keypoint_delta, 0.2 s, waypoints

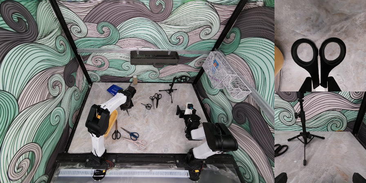R 386 768 485, 6 12 99, 100 -4 -6, 89. L -86 800 491, -10 97 22, 93 1 36, 20. Camera 893, 1 77 64, 100 -1 0

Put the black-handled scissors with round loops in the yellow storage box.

R500500500496500500504500500 L460477486506500498513501511
